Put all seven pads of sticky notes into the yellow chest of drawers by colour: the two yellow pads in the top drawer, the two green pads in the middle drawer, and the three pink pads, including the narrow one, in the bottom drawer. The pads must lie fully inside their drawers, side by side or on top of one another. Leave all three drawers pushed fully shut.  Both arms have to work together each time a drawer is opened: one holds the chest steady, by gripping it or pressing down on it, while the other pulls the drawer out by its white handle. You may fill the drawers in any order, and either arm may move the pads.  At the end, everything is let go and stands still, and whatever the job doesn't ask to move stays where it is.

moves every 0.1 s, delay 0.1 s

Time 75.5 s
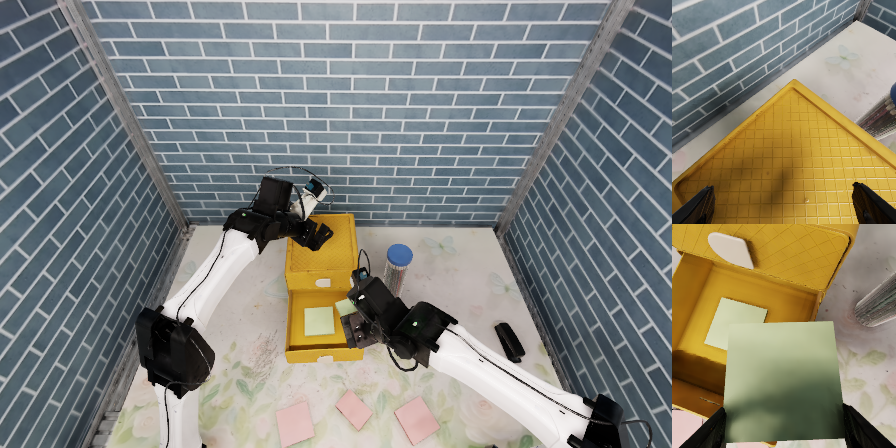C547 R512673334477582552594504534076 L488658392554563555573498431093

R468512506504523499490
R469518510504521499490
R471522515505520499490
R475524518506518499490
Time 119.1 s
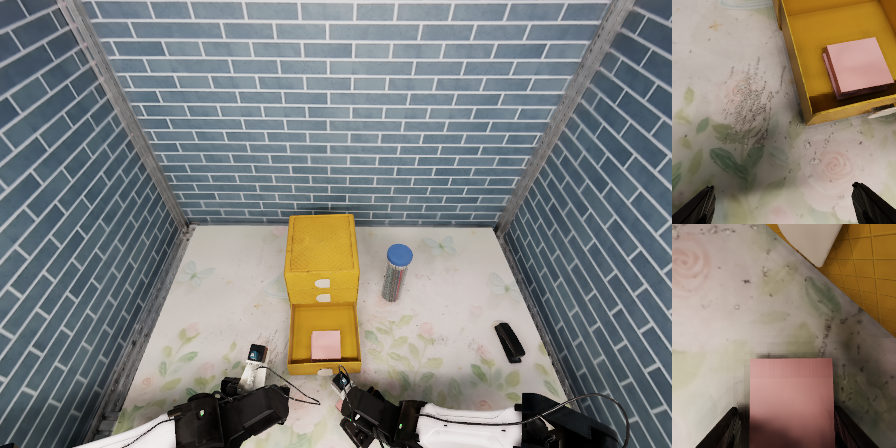C547 R509721299463586535570501572055 L460697306513577562599498483093

R502501500500501499491
R502501500500501499491
R501501500500501499491
R505492499499501498490
R508484499498501497490
R507468499
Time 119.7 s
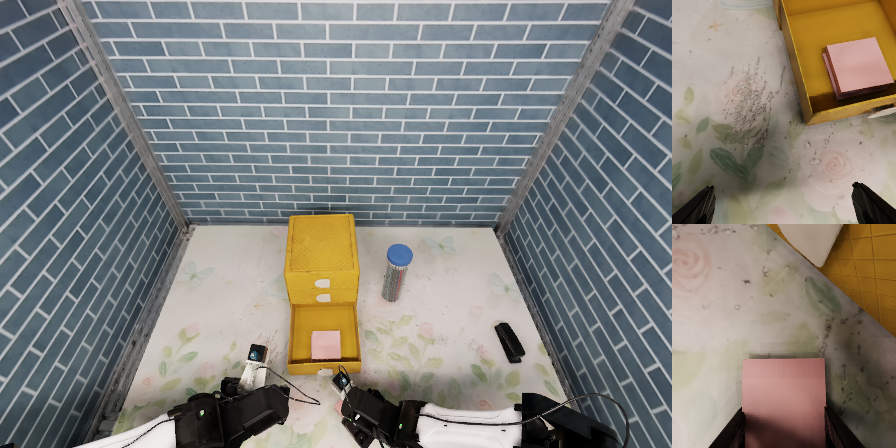C547 R510721299464587535570500572049 L460697306513577562599498483093

R504455500
R495448502501501503490
R493451503501501504490
R497469501
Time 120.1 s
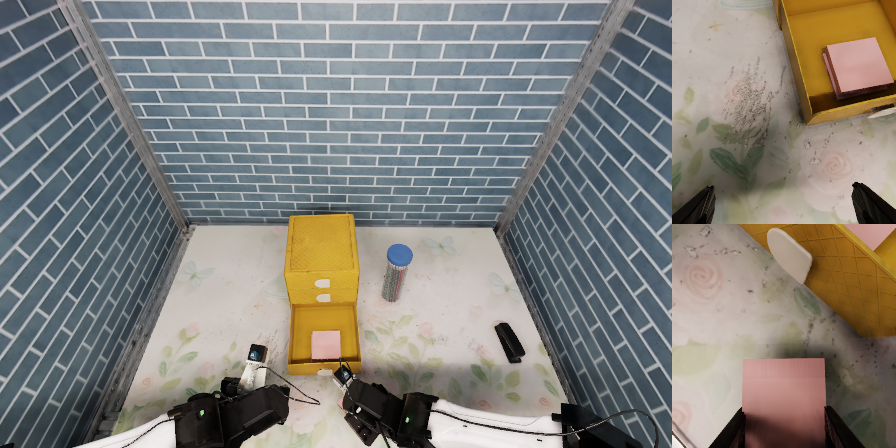C547 R511710299466587534570500571049 L460697306513577562599498483093

R499482500
R499489500
R496488501501500504490
R493486503502501505490
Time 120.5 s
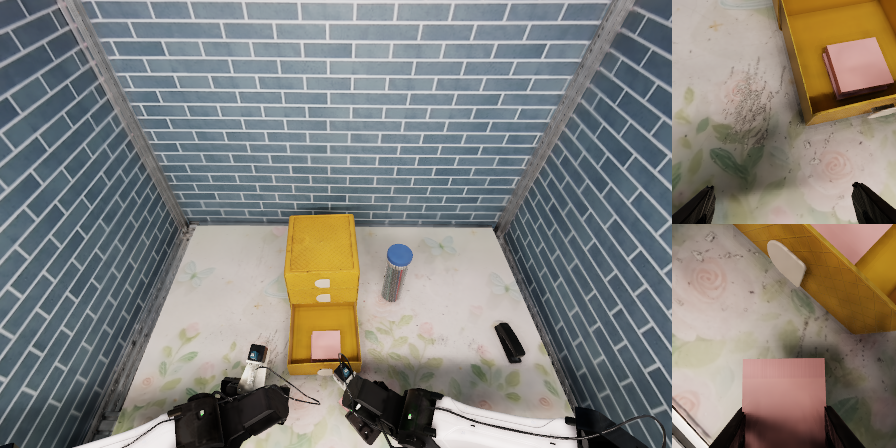C547 R512708298468589533570499571049 L460697306513577562599498483093

R492486503502501506490
R492487503502501505490
R493490502501500504490
R495493502
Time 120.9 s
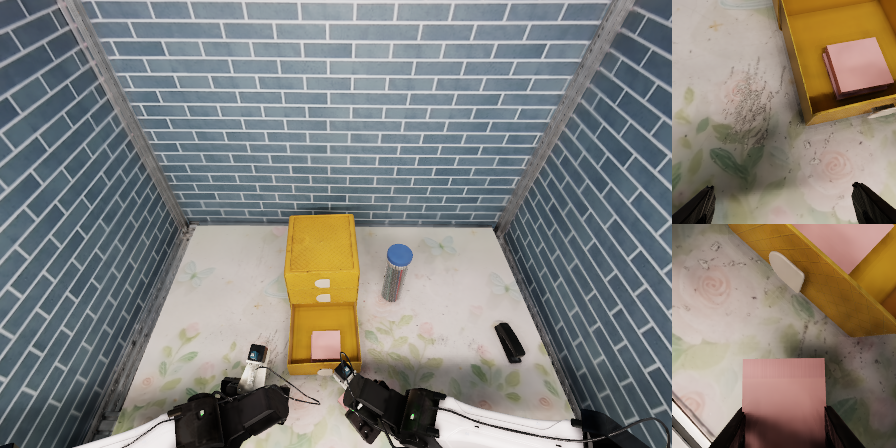C547 R511705299466588534571500571049 L460697306513577562599498483093

R497497501
hold
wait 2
R495491504500495500490
R491483508501490498490
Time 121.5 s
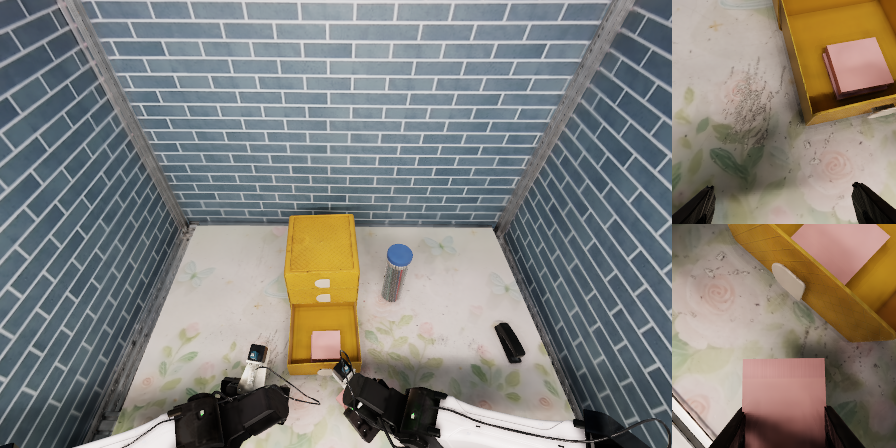C547 R510704299465587535571501571049 L460697306513577562599498483093

R485477517501488499490
R482479521501486498490
R485488520500486496490
R486495522499486495490
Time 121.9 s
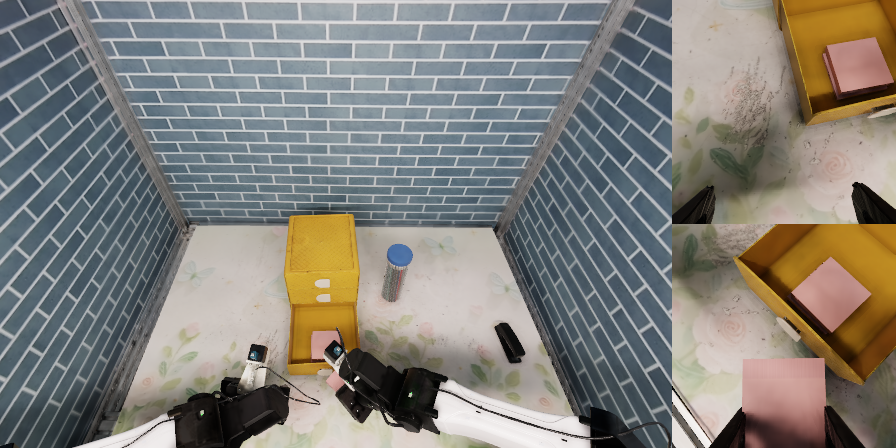C547 R504694307458584535566501575049 L460697306513577562599498483093

R485499525499487496490
R485501529499487496490
R484505531499488497490
R484507532499488497490
